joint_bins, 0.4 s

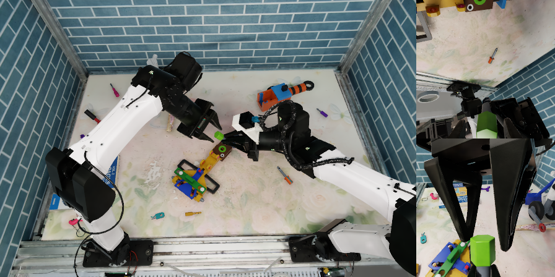R joints 29 75 43 10 -46 -21, 262 -19 220, 21 94 -27, 98 -20 7, 12. L joints -33 102 104 -73 33 -87, 270 14 240, -8 -60 -79, 75 -56 35, 37. Camera -100 31 833, 51 0 -86, -2 -100 -1

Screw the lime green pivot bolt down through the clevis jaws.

128 128 128 127 128 128 0 124 127 119 138 127 123 103
